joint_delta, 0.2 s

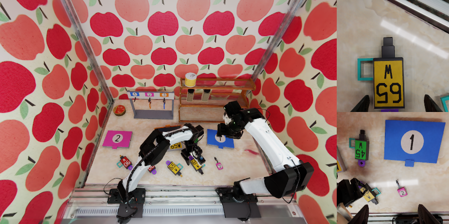R joints 14 80 82 -80 0 21, 259 -236 212, 19 5 -98, -12 -99 -7, 65. L joints -53 131 102 -66 28 99, 187 -79 37, -42 -22 -88, -48 88 1, 70. Camera -131 77 889, 64 0 -77, -1 -100 0

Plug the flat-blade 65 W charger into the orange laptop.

R500500500500500500501 L494508488537501478499
